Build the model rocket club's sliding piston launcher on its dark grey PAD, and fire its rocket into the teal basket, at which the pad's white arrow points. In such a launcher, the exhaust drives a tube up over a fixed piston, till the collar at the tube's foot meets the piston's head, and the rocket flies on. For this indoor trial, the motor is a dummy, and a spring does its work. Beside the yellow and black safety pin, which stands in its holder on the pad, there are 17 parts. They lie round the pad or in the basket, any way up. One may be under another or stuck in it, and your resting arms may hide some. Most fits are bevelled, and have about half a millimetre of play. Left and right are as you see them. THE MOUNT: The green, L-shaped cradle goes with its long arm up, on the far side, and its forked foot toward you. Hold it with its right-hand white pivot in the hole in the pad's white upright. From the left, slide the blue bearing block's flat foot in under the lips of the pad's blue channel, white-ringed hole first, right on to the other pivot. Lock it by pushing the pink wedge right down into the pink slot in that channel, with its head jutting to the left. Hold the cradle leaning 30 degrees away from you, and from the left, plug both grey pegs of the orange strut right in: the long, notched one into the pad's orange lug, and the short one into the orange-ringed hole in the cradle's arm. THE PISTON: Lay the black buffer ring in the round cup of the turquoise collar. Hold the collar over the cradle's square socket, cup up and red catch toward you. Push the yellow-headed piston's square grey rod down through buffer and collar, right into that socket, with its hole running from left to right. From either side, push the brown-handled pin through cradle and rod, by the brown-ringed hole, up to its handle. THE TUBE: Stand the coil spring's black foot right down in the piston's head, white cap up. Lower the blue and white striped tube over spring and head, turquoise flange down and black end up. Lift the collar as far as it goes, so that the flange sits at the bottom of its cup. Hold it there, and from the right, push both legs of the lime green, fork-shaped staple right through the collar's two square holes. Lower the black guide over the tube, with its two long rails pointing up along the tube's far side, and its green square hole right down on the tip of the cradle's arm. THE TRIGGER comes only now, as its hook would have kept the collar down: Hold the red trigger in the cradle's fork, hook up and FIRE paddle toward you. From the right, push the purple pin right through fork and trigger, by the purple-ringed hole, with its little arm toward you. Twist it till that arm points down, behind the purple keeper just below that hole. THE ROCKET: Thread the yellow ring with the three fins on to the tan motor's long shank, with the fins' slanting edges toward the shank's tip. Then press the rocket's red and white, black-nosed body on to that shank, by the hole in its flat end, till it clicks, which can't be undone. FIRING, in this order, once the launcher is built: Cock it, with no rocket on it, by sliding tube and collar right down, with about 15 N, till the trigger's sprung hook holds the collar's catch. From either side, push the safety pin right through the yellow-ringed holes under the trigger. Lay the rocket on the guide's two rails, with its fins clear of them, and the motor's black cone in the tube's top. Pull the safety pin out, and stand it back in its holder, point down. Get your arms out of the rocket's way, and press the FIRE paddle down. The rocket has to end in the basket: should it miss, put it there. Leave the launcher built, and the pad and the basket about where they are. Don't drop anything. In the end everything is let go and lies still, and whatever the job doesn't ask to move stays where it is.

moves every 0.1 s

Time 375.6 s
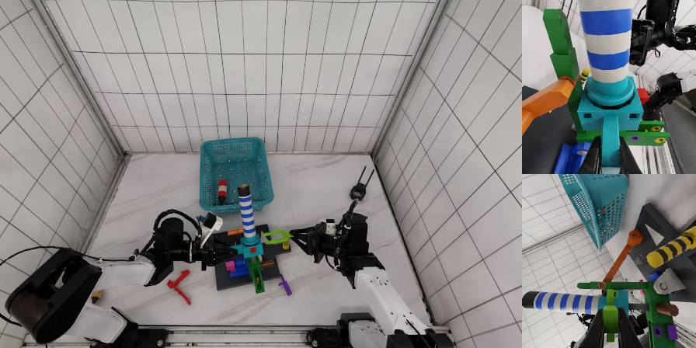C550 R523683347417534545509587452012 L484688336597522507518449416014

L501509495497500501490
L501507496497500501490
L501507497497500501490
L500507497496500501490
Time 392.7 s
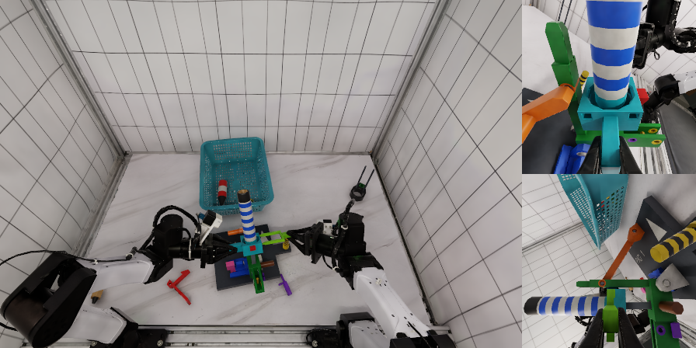C550 R521683347417534544510587451012 L483686336597522506517448416014

hold
hold
hold
hold
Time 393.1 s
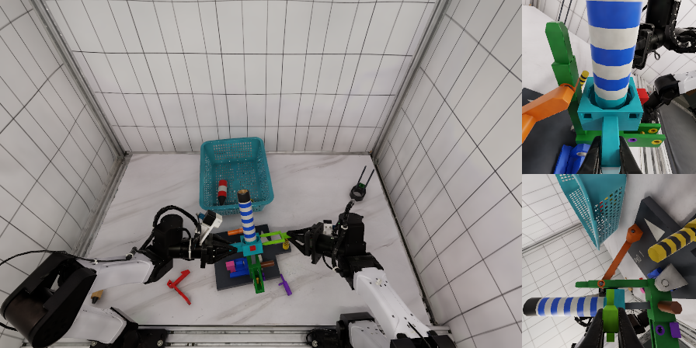C550 R521683347417535544510586450012 L483686336597522506517448416014

hold
R500498501
R500497502
R500497502
R500497502
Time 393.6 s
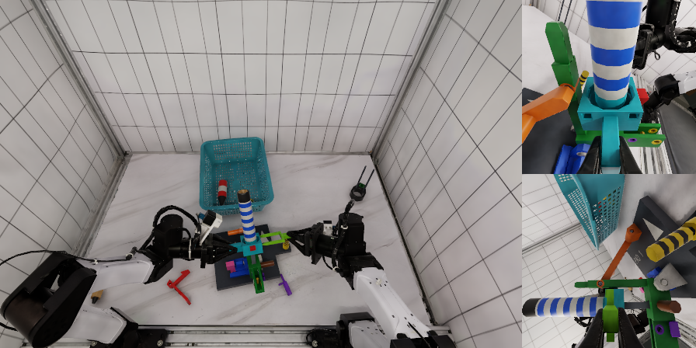C550 R521683346417535544510586449012 L483686336597522506517448416014

R500498501
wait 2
R499499501
R498499500
R498499500
R498500500
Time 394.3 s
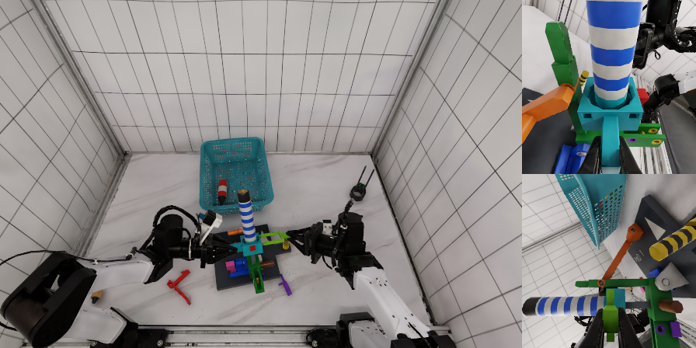C550 R520683346417535544510586450012 L483686336597522506517448416014

hold
hold
hold
R498500501
R497499502
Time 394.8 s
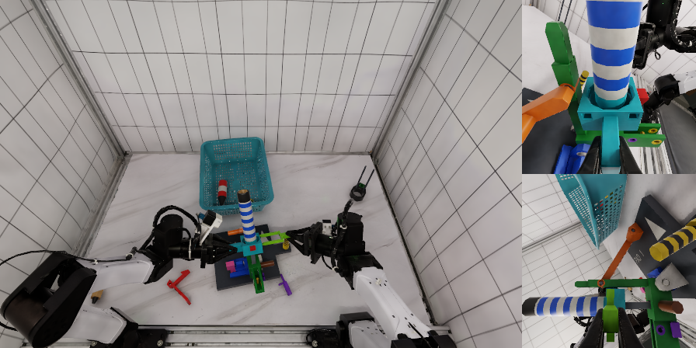C550 R520683346417535543511586451012 L483686336597522506517448416014

R498500501
hold
hold
hold
hold
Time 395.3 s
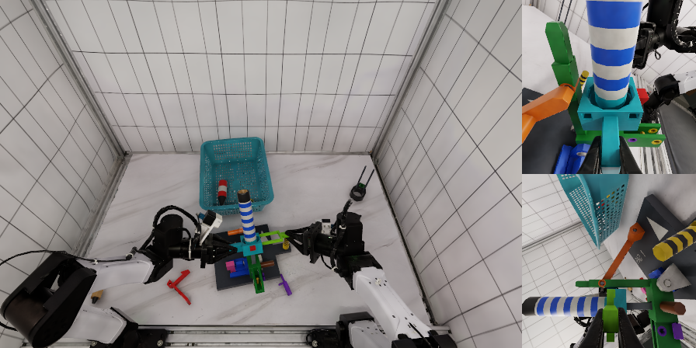C550 R520682347417535544511587451012 L483686336597522506517448416014

R497501500
R494501499
R492501499
R491500499
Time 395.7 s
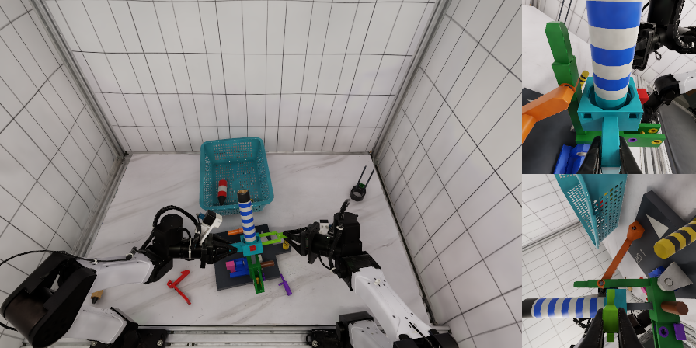C550 R518683346417536543511586450012 L483686336597522506517448416014

R494500499
R494500499
R494500499
R492500499
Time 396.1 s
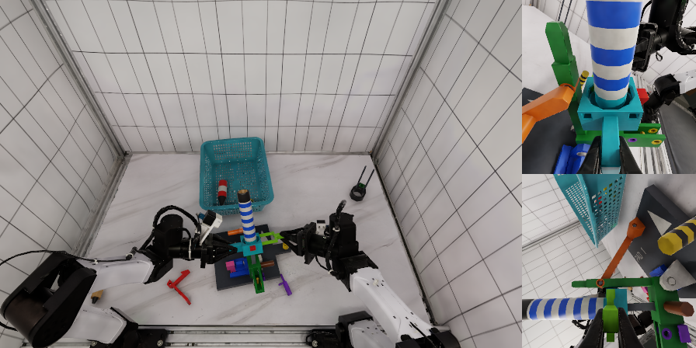C550 R515683346417536543511585449012 L483686336597522506517448416014

R492500498
R492500499
R492500499
R492499498
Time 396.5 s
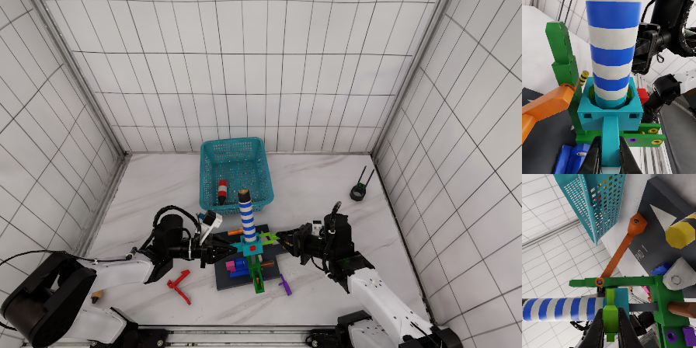C550 R512683345417536543511585449011 L483686336597522506517448416014

R492500499
R492500499
R492500499
R492500499
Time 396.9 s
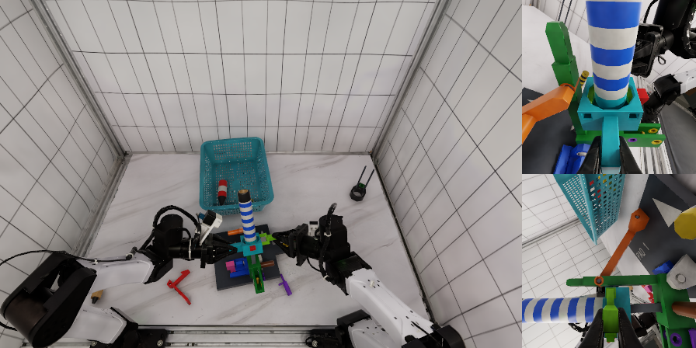C550 R509683345417537543512585449011 L483686336597522506517448416014

R492500499
R492500499
R492500499
R492500499
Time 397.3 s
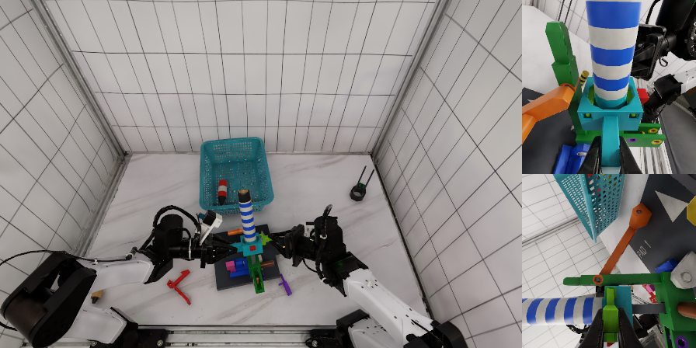C550 R507683344418537543512585449011 L483686336597522506517448417014

R492500499
R495500500
R498500500
R498499500
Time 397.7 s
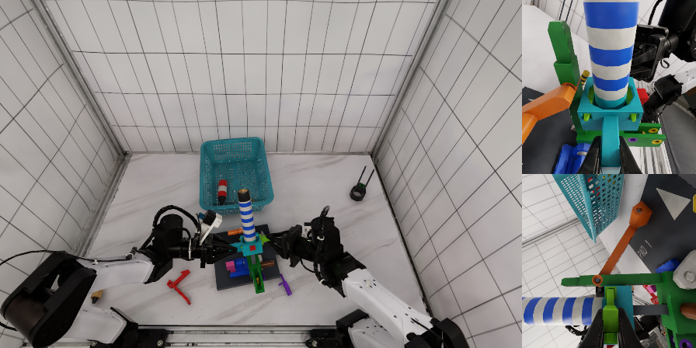C550 R506683344418537544511585449011 L483686336597522507518447417014

R498499500
R498499500
R498499500
R498499500
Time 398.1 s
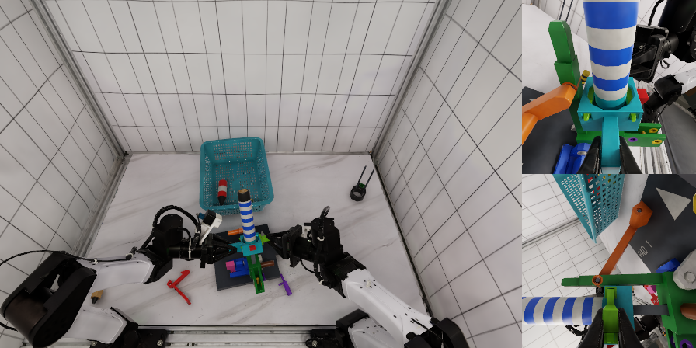C550 R505683344418537544511585449012 L483686336597522507518447417014

R498499500
R498499500
R498498500
R499499500501500500514 L501500499500500500514
R500499500500500500514 L500501499499500501514
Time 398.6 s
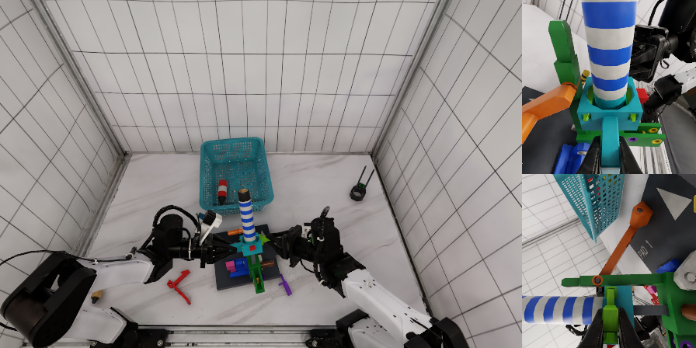C550 R505683344418537544511585449012 L483686336597522506518447417015

R512494493500500500512 L489499498499500501512
R526492487 L476497502
R535490485500501497505 L466494502501497501500
R538494486501501494505 L462492502502497501500
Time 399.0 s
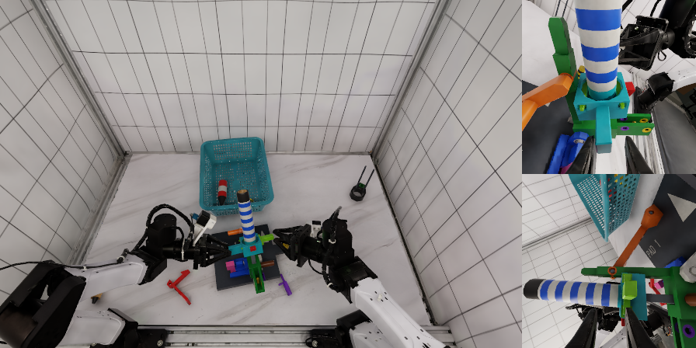C550 R512676343419532549507589455027 L478684334598522504515445418026

R531506498502502488508 L474497501502498501500
R526509511505504483505 L485503501
R523509521508506480508 L493506501500498503500
R525507528511509478506 L495505504500497503500
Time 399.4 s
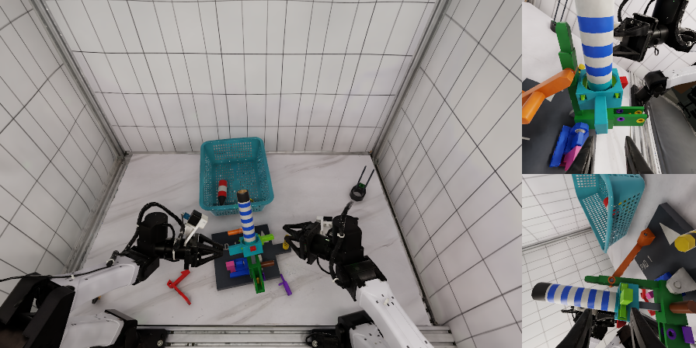C550 R519676346425538555517590461037 L474683333598521502514445418026

R529507533512511476509 L495504506501496502500
R532507534512512475506 L495502507502496502500
R534504535513512474508 L496501507503496501500
R535503535513512474506 L497500506502496501500
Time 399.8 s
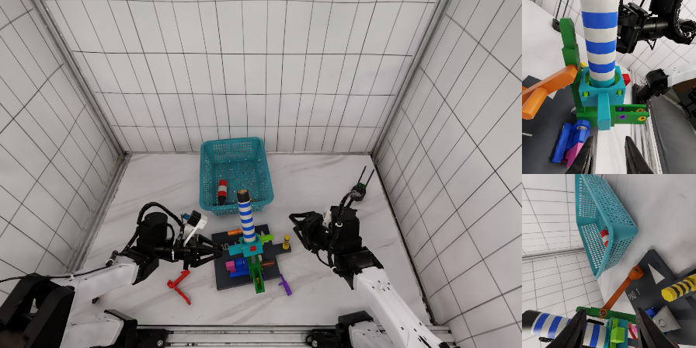C550 R525679356440545566533589468047 L473684333597522503515445418026

R537503536512512473509 L498500505502497501500
R539501538512512473507 L498500504
R541500539511512472510 L499501503
R542501539511512471507
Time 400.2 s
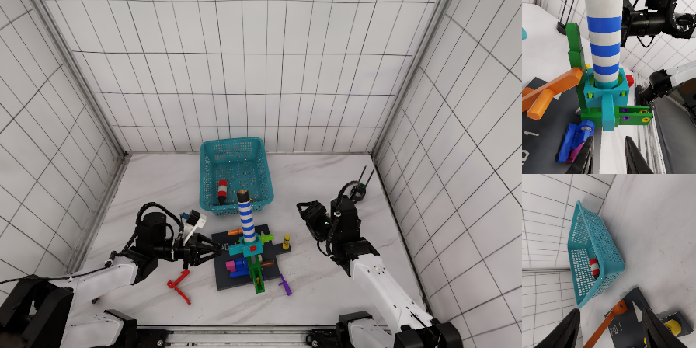C550 R534681367459550576550582473060 L473684335597523505517447417026

R542502538510511471511
R543503538509511472508
R535500528506509478505
R536501527506509479509
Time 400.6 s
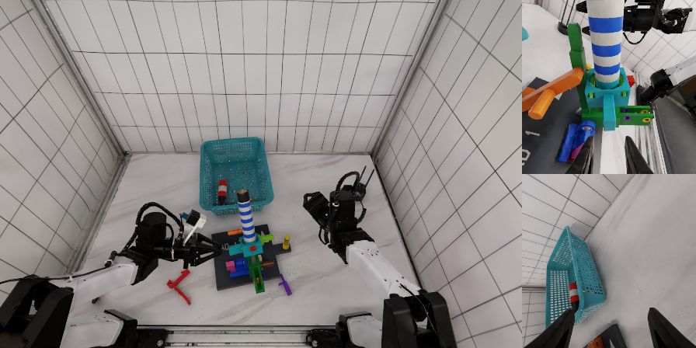C550 R543683377477552582566571473071 L473684335597523506518447417026

R538502528505509478508
R535503526504509481505
R537506526503509480500
R539506527503509479500
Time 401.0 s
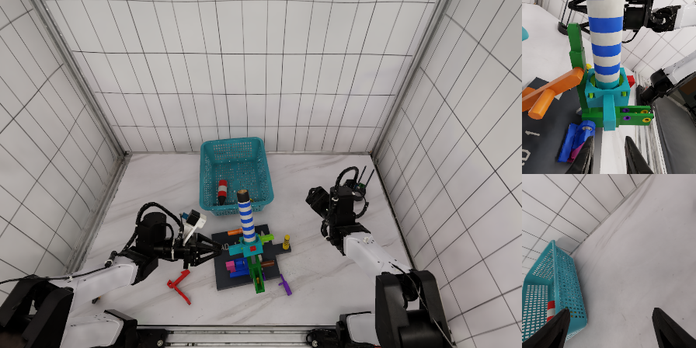C550 R550686383490552585574561471077 L473684335597523506518447417026

R538506526502509480500
R540510525501509480500
R541512524501510480500
R542513523501510480500
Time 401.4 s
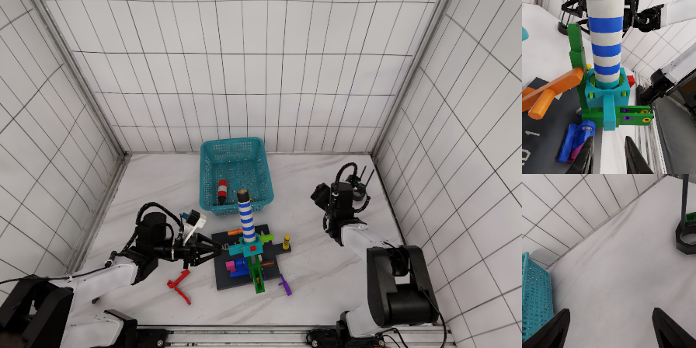C550 R560691392507551586582546466077 L473684335597523506518447417026

R544516522500510480500
R545516520500510480500
R545515520500510480500
R546518517499511480500
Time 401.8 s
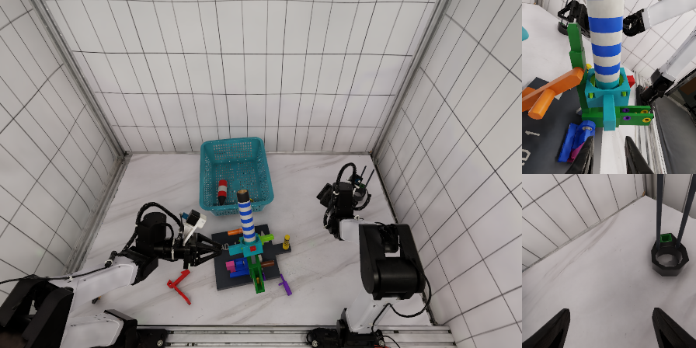C550 R570699398522549584586532459077 L473684335597523506518447417026

R545519514498511480500
R544519512497510482500
R535512508498508486500
R532510505498507488500
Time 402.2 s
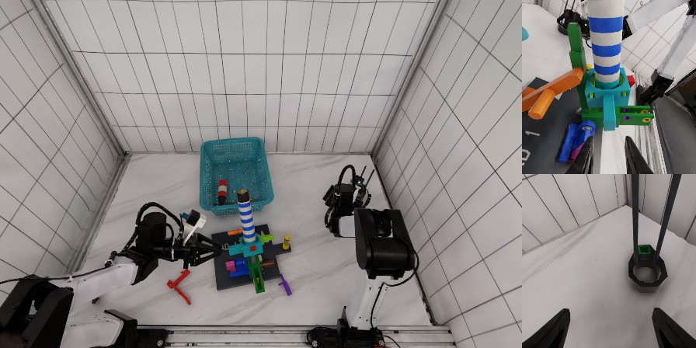C550 R578706402534547582586519453077 L473684335597523506518447417026

R528509502498507489500
R528512502496507490500
R526513500496507491500
R524511499496506492500
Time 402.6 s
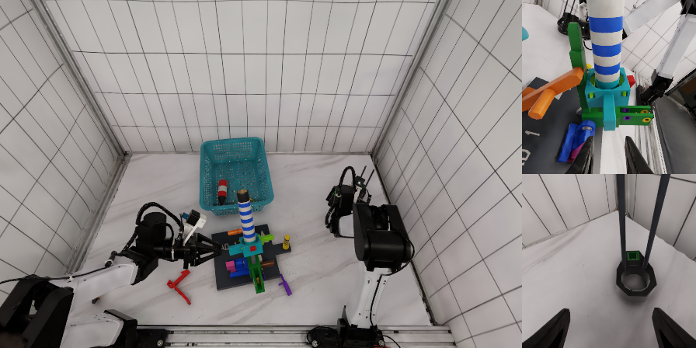C550 R584708403541544580585512449077 L473684335597523506518447417026

R521510499496505493500
R520510498496505494500
R520510499496505494500
R520511498496505494500
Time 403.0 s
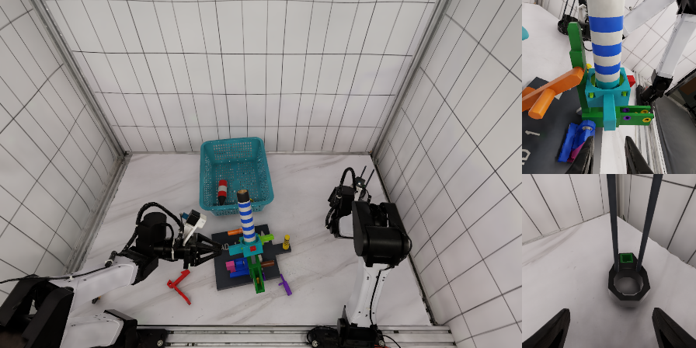C550 R586710403545542579585508448077 L473684335597523506518447417026

R519511498495505495500
R516508497496504496500
R514506497496504497500
R513506497496503498500
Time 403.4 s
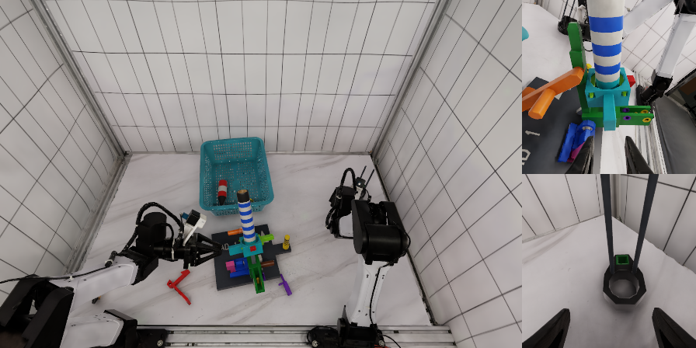C550 R588711404547541578584506446077 L473684335597523506518447417026

R512507496496503498500
R512507496496503498500
R510508496496502499500
R506507497496501499500
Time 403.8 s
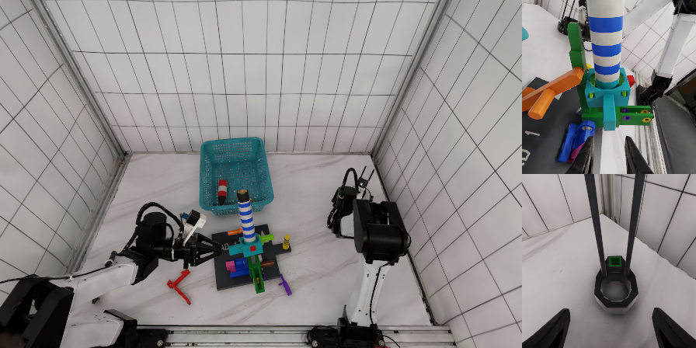C550 R590711403549541577583504445077 L473684335597523506517447417026

R502505498497501500500
R499504499
R499503499
R498502499
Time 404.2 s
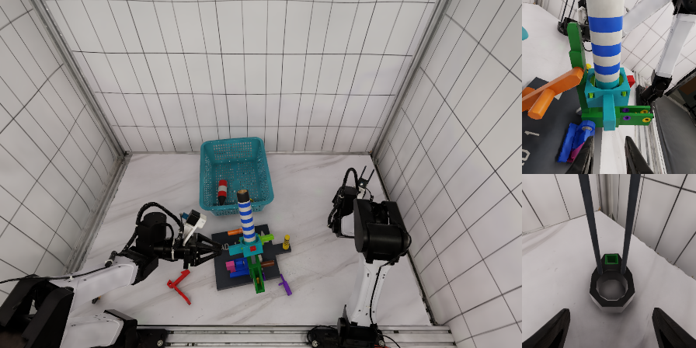C550 R591712403550543575583502444077 L473684335597523506517447417026

hold
hold
hold
hold
R505504506501499499500
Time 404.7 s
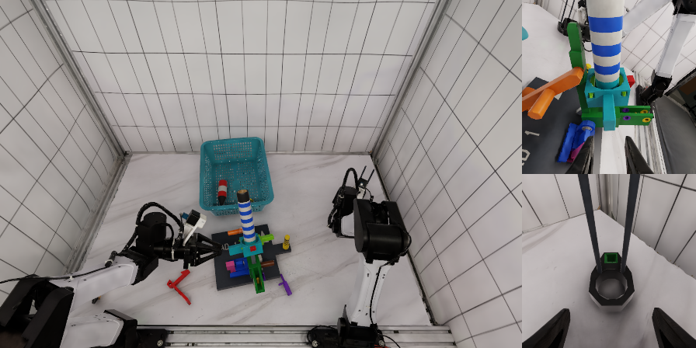C550 R591712403550544575583502444077 L473684335597523506517447417026

R509507512501499497500
R510509516502499497500
R508503514503498497500
R506497513504498498500
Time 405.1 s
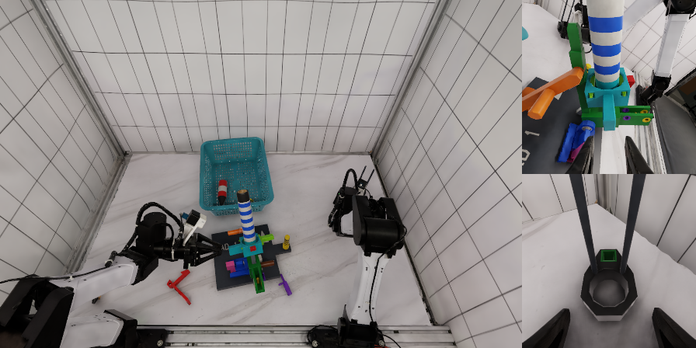C550 R593717405551544574582499443077 L473684335597523506517447417026

R505494513504498498500
R504495514504497499500
R504498512503497499500
R503499510502497499500
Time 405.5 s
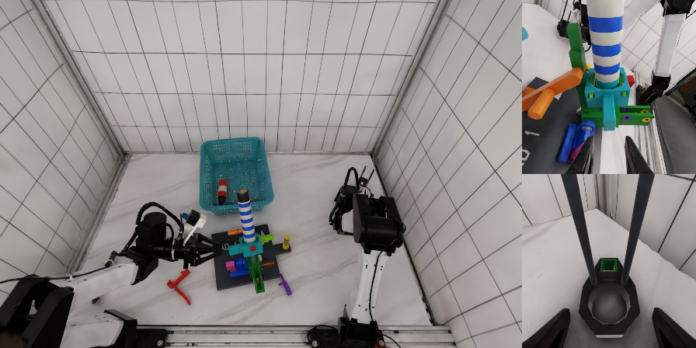C550 R595717408552542574582499443077 L473684335597523506517447417026

R503499510502498500500
R502499511502498500500
R502499509502497500500
R501500506
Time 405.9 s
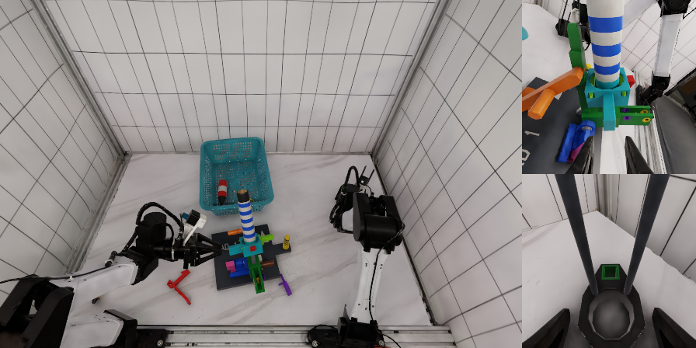C550 R596718410552541575582500443077 L473684335597523506517447417026

R500500504
R499498504
R499498504
R499497504
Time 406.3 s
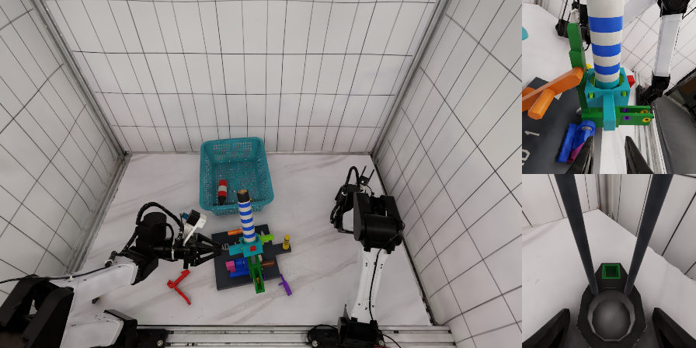C550 R596718411551542576583500444077 L473684335597523506517447417026

R500497503
R500498502
hold
hold
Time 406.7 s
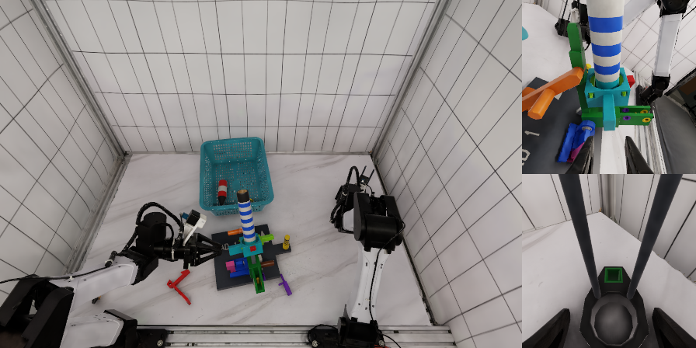C550 R596717411550541577584500445077 L473684335597523506517447417026

hold
R500500499500501500464
R500500499500501500464
R500500499500501500480
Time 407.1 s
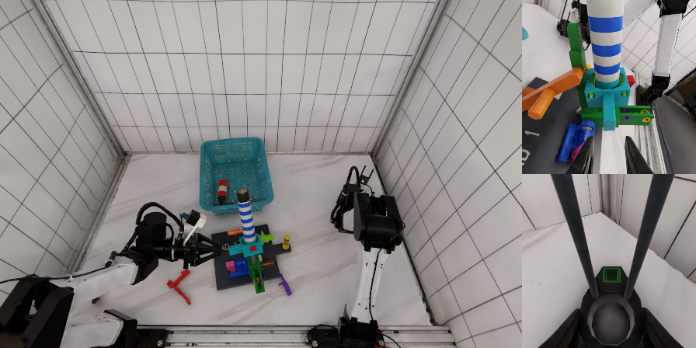C550 R596717411550541577584500445054 L473684335597523506517447417026

R500500499500501500488
R500500499500501500488
R500500499500501500488
hold
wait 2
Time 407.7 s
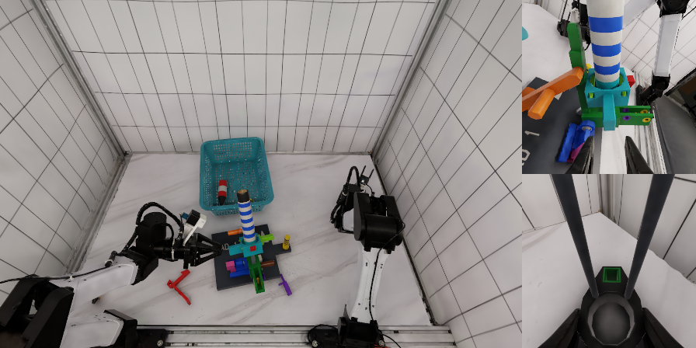C550 R597717411550540576584500445054 L473684335597523506517447417026

hold
hold
hold
R500484500
R500467500
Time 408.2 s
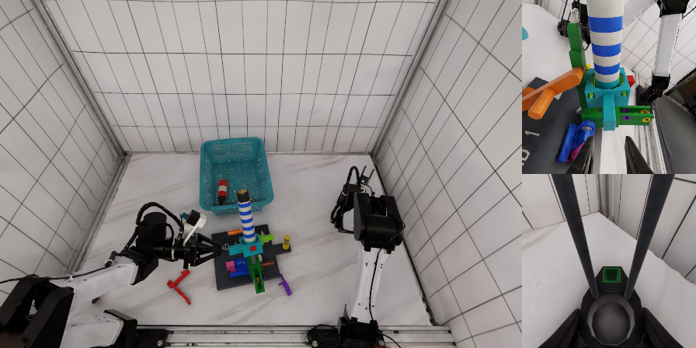C550 R597717411551541576583500445054 L473684335597523506517447417026

R495456498494498502490
R490447497491496503490
R484453495487493505490
R478470489482491508490
